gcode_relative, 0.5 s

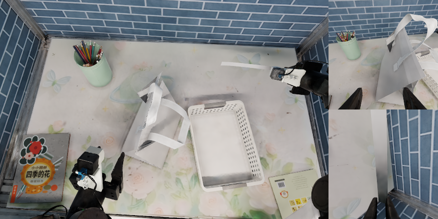R 542 -409 165, 69 20 -69, 72 -11 69, 12. L 212 133 272, 91 -17 -37, -18 -98 1, 58. Camera 147 -1 796, 34 1 -94, 6 -100 1

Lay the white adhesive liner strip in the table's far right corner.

T1 G91 G1 X3.8 Y-44.2 Z-45.4 A-6.6 B8.5 C-8.2 S0.0
T2 G91 G1 X1.0 Y1.5 Z0.1 A0.2 B-0.1 C0.3 S58.3
